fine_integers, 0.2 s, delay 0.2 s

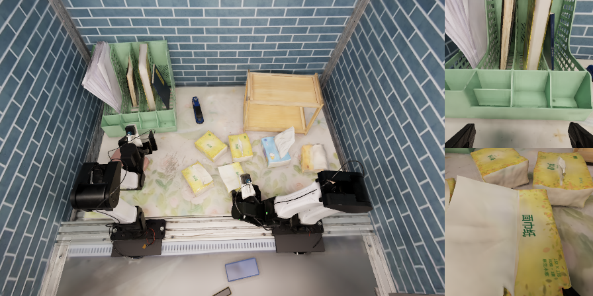R 146 -92 45, 80 29 -52, 30 -95 -6, 63. L 368 324 118, 97 10 -21, 11 -99 2, 93. Camera -197 8 966, 50 -3 -86, -4 -100 2
14591,-9182,4487,-25546,-3561,-14183,6314,36826,32371,11769,-23945,-1468,-19403,9280

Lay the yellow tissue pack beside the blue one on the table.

14720,-10793,2904,-25958,-3946,-14806,8166,36828,32378,11790,-23938,-1471,-19412,9280
